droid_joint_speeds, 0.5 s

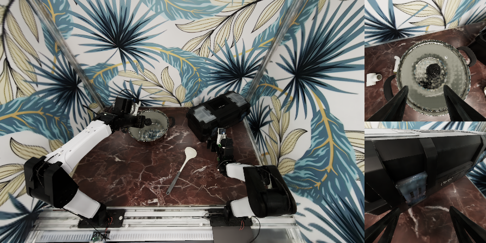R joints 5 87 23 42 8 -2, 391 -293 92, 92 -5 -40, -2 -100 7, 93. L joints -19 95 84 -37 -3 -3, 442 170 209, 64 -15 -75, -23 -97 -1, 67. Camera -39 -63 796, 62 -2 -78, -1 -100 1

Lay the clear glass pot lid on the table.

[0.00, 0.00, 0.00, 0.00, 0.00, 0.00, 0.00, -0.02, 0.16, 0.10, 0.02, 0.02, 0.02, 0.28]
